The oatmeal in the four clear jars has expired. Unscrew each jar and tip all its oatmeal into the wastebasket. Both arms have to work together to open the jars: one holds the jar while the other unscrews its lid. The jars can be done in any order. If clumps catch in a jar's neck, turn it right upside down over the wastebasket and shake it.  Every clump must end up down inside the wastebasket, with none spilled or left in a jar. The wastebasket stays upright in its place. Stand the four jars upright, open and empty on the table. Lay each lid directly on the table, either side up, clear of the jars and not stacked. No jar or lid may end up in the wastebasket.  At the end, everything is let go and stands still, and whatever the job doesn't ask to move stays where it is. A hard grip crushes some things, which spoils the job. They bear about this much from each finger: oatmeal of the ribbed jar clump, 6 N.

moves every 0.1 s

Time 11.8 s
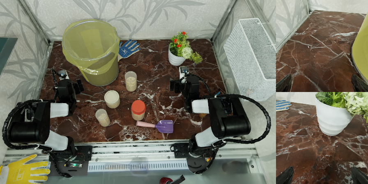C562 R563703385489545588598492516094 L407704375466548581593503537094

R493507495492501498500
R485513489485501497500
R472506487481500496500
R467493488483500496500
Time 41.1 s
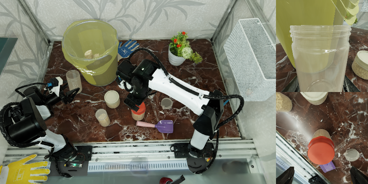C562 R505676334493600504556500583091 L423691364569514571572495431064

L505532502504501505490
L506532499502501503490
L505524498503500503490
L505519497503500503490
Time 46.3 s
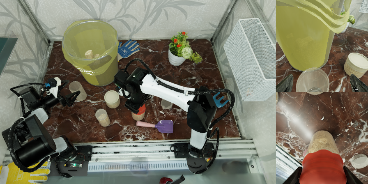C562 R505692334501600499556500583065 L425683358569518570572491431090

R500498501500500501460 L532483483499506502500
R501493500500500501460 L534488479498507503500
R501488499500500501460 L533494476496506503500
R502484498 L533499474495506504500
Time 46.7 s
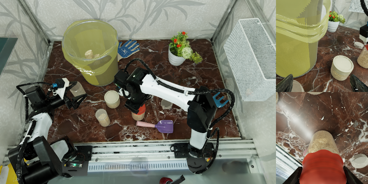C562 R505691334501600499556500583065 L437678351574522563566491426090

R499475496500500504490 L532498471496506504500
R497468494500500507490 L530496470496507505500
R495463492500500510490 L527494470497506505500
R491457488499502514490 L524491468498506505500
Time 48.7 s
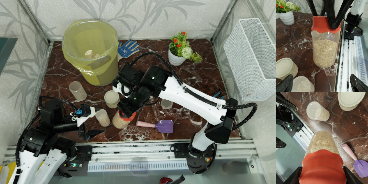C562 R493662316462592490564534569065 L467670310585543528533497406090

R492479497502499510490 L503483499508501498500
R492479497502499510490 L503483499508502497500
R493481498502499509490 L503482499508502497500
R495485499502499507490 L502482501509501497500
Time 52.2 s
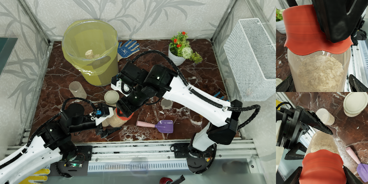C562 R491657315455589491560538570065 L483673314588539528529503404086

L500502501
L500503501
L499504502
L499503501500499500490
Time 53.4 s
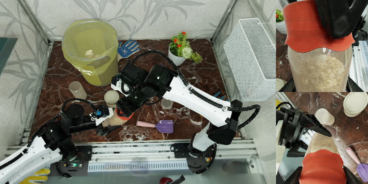C562 R491657315455589491560538570065 L483674314588537529530504405070

L500500500500500500460
L500500500499500500460
R500500500511479502490
R500500500522458504490
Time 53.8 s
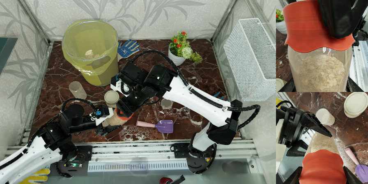C562 R491657315455589491554535576065 L483674314588537529530504405070

R500500500532440505490
R500500499537431506490
R501501499539426506490
R501501500540425507490
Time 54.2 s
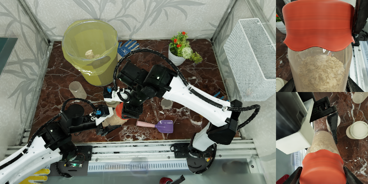C562 R490657316455589490494508600065 L483674315588538530531504405070

R502501500541424507490
R501501499541424506490 L501500498
R504498498533437505490 L501500497
R507495498525451503490 L501499497
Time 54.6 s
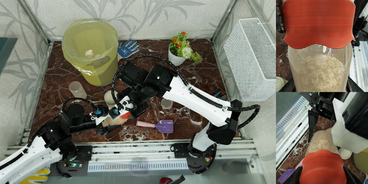C562 R491656315455589490434475571065 L483674315588538530531502405070

R509489499518464502490 L501499498
R509487500513473502490
R508488501510479502490
R505493501506485501490
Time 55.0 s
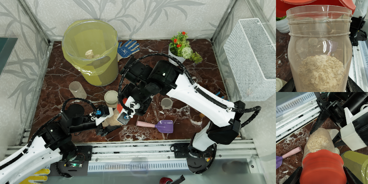C562 R492651316454588492419462545065 L483674314588538528529503404070

R506498499504488499490
R507500496502489497490 L499499502
R508500496502490497490 L499499502
R508499496501490497490 L499499502
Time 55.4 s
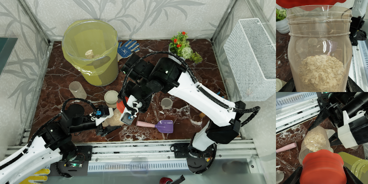C562 R492648317452588493416457534065 L483674314588538528529503404070

R509500496501490497490
R508503496500492497490
R507506495498495496490
R506507494496497496490
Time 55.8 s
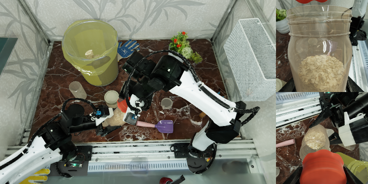C562 R493646318453588494414456526065 L483674314588538528529503404070

R506507494496499496490
R505507494496499497490
R505507494495500497490
R504507495496500497490
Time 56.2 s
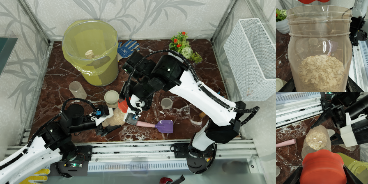C562 R494646317453588493414457526065 L483674314588538529530503405070

R504506496496500497490
R502506496497500498490
R501504498
R500503499
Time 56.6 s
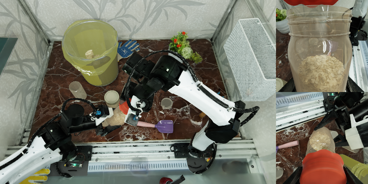C562 R495648316456589490413459526065 L483674314588538529530503405070

hold
hold
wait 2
R511504507501501500490
R523509513501502500490
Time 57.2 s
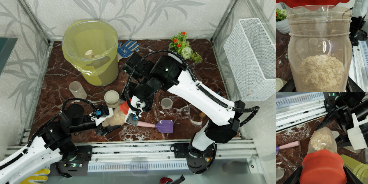C562 R495649316456589489412460527065 L483674314588538529530503405070

R533514519501505498490
R535510520503506499490
R533508519504507499490
R531512520503508498490
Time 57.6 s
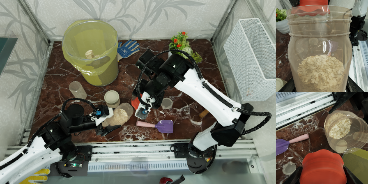C562 R507657324461592491414467538065 L483674314588538529530503405070

R531515522503510496490
R531517524503511495490
R521510517504507496490
R523510518505508496490 L500495502496501500490
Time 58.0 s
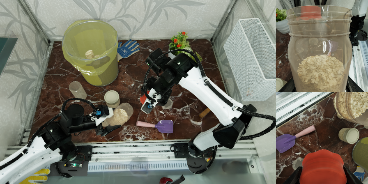C562 R516663331465593494417472549065 L483674314588538529530503405070

R526511520505509495490 L500491504491502501490
R533516523504511493490 L500485505487503500490
R526510519504508494490 L502486502489504499490
R525511518504508494490 L500482504487503498490
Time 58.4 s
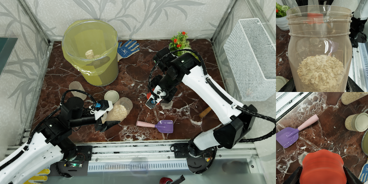C562 R523669337469595497422477559065 L482671318587541526531495405070

R528513519504509493490 L498479509484501497490
R534519522503511492490 L497473517482499497490
R527513518504508493490 L499479510486500497490
R526512517504508493490 L498480510486500496490
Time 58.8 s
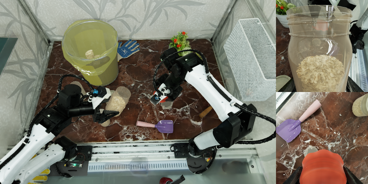C562 R532674342474597499429481568065 L481665324587543525535483408070

R528514519503509493490 L496480514484499496490
R534519521502511492490 L493473524483496495490
R528515518502508492490 L497476518487498495490
R527517518502508492490 L496479515485499495490
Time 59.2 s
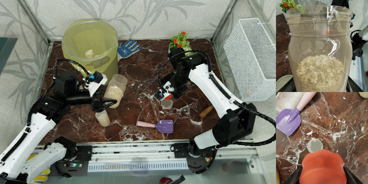C562 R540679348478598502436484575065 L478658333586543526541471414070

R530520519501509491490 L494480515483500495490
R535524520500511490490 L492472522481498494490
R529518517501508491490 L496479514485500494490
R528517517501508491490 L496482511484500494490
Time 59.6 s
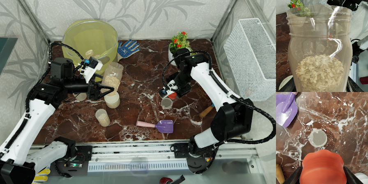C562 R548686353484599503444489582065 L475651342587543526544459420070

R531518517501509491490 L494482513482500493490
R537523519500511490490 L491475523480498492490
R530518515500509491490 L494481515485499493490
R528518516501509492490 L495482512484500493490
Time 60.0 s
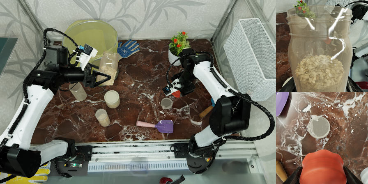C562 R557692358490599503453493588065 L472645350587542526546448428070

R530518518502510492490 L494481513482500492490
R536523521501513492490 L491475523480498491490
R529518516501510492490 L493482515484499493490
R525521513500508493490 L494484512482500492490
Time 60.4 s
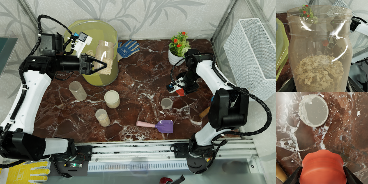C562 R565698363494600504462494593065 L469638359588540525547438437070

R525524510500508493490 L493482513480500491490
R526529510499509494490 L491478520479498490490
R521532505498507494490 L489477524479497489490
R513530501498504495490 L489478522478497489490
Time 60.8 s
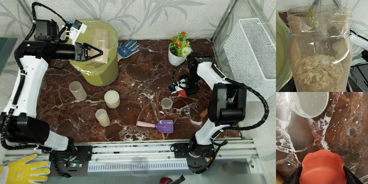C562 R570707364497600502469497595065 L465631368589538525546428448070

R507524499499501496490 L491480518480498489490
R506521500500501496490 L490481519479498489490
R505519501500500496490 L490481520478498488490
R505514501500500496490 L492485515481499489490
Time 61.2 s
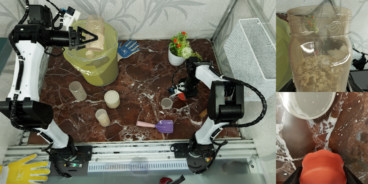C562 R571714364497600501470498595065 L461624378590535526543420459070

R505515498499500496490 L490488516481498488490
R505516495498500496490 L489488517480497488490
R505513495498500496524 L488487521483497488490
R505509497498500496524 L487490520485497489490
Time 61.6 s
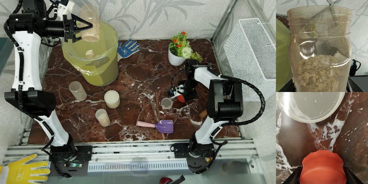C562 R571718362497600499470500595077 L456619386591532529540414469070

R506501495497500496521 L493497509468494485490
R506496491495500496500 L498500501451490481490
R506484492495500496500 L501502496442488479490
R505475494496500496500 L502501495443488480490
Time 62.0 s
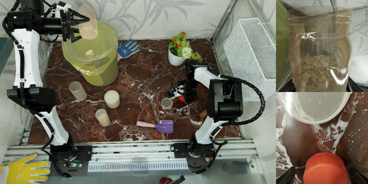C562 R571718361497600497470502595087 L455618388591530529531405500070

R505468498498500496500 L501502496448489482490
R505474497499500496500 L501502496462493485490
R505475496500500496500 L501501496467495487490
R505476497500500496500 L501501496471496488490
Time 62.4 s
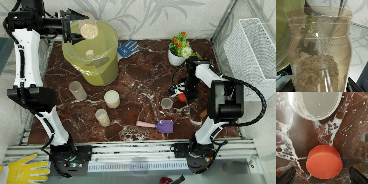C562 R571712362497600496470503595087 L455618388591529529516410541070

R505475499501500496500 L501499496474496489490
R505476501502500496500 L501501497476497490490
R505478500502500496500 L501501497478497490490
R506479499501500496500 L501501497480498491490
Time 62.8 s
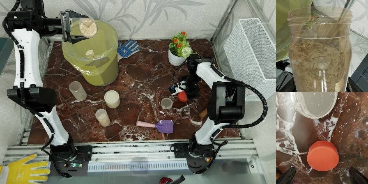C562 R571708362497600497470502595087 L455618387591529529508418557070

R505479500501500496500 L501501497481498491490
R505479500502500496500 L501499496483498492490
R505481500502500496500 L501499496486499492490
R505484499501500496500 L501500496471495488490
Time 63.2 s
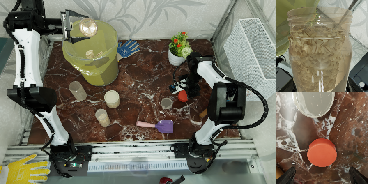C562 R571705363497600498470501595087 L455618388592528529501427568070

R505486499501500496500 L501499495456491484490
R505488499501500496500 L501496493462492486490
R505489499501500496500 L501496493473495489490
R505489499501500496500 L501496493484499492490
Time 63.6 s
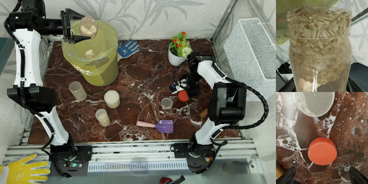C562 R571704363498600497470502595087 L456618388592528529489449585070

R504490499501500497500 L501496493490500494490
R503492499 L501496493493501495490
R501497499 L501496493495502495490
L501496494496502496490
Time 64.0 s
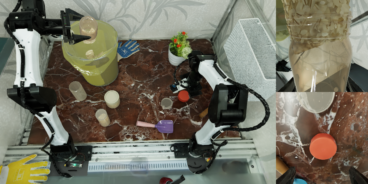C562 R572702363500600499470502595087 L456618387592527528487454588070

L501497495497501497490
L500499497
L499502500
L499503500
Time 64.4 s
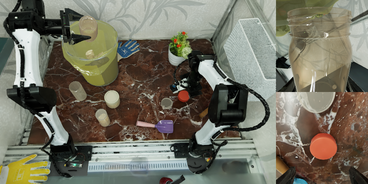C562 R572702362501600498470502595087 L456617387593525526487456589070

hold
hold
hold
hold
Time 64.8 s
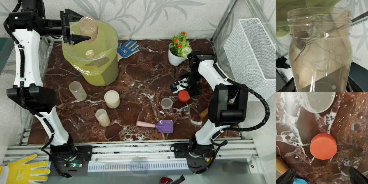C562 R572702362501600498470502595087 L456617386593525526486457589070

hold
hold
hold
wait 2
R486496497500503501500 L500501501523506507490
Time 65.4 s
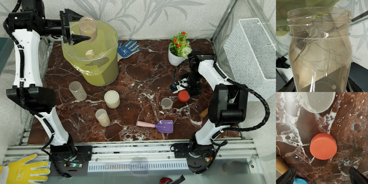C562 R572702362501600498470502595087 L456617386593525526487455589070

R473492494499507502500 L500501501545512513490
R461488491499510503500 L500501501557516516490
R458483488500513504500 L500501501560517517490
R462482488500514504500 L500501502555515515490
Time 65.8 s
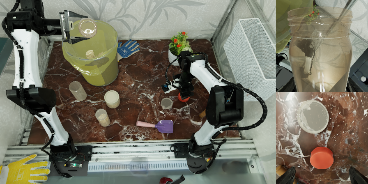C562 R560700360500600498475502597087 L456616385593525526506418557070

R462479487501515504500 L500505504553515515490
R462479487501516504500 L500509506552515515490
R462480486500516504500 L500508506552515515490
R461480485500517504500 L500508506553515515490
